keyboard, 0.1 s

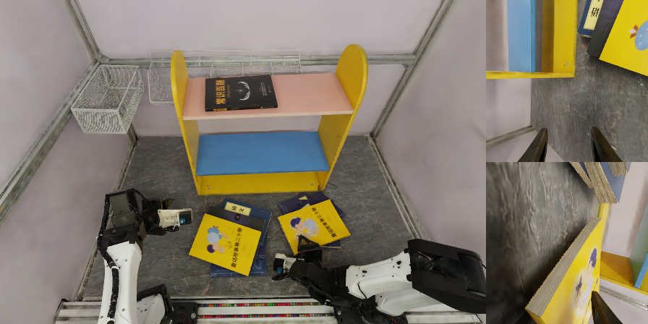R 199 837 334, -11 48 87, -8 -88 47, 46. L -224 698 396, 33 63 70, 6 73 -68, 42. Camera 872, 0 77 64, 100 0 0

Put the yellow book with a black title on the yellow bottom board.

R> d1 r6 s1 i2 x46
